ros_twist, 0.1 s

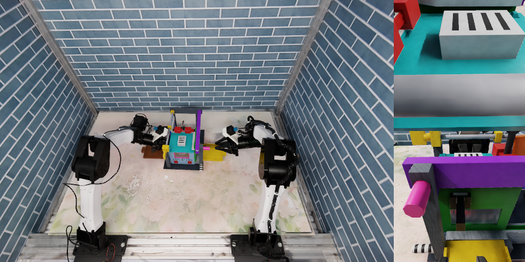R 384 -173 141, 5 96 -26, 100 -5 0, 24. L 421 55 92, -6 -94 -33, -100 6 1, 9. Camera -120 -86 875, 63 1 -78, 0 -100 -2

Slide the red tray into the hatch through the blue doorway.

right_twist: {linear: {x: 0.000, y: 0.000, z: 0.000}, angular: {x: 0.00, y: 0.00, z: 0.00}}
right_gripper: {position: 0.024}
left_twist: {linear: {x: 0.000, y: 0.000, z: 0.000}, angular: {x: 0.00, y: 0.00, z: 0.00}}
left_gripper: {position: 0.005}
